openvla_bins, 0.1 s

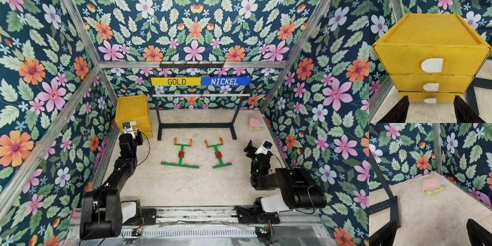R 429 129 878, 37 -63 68, 91 39 -13, 89. L -294 51 853, -20 -54 81, 98 -16 14, 55. Camera 886, 0 -63 -77

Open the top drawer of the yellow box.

128 128 128 128 128 128 255 126 121 133 128 128 128 159
